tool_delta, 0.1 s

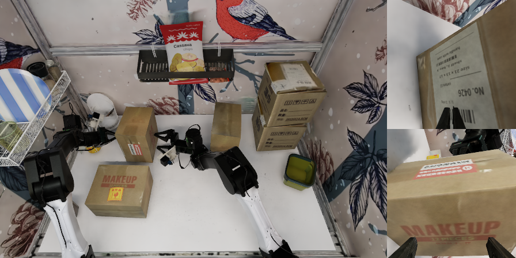R -169 796 607, -96 6 29, -1 -99 14, 76. L -365 786 634, 73 47 50, 63 -74 -22, 0. Camera 909, -1 76 65, 100 1 0

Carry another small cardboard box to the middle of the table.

R486498500498494496501 L497495502496499496500
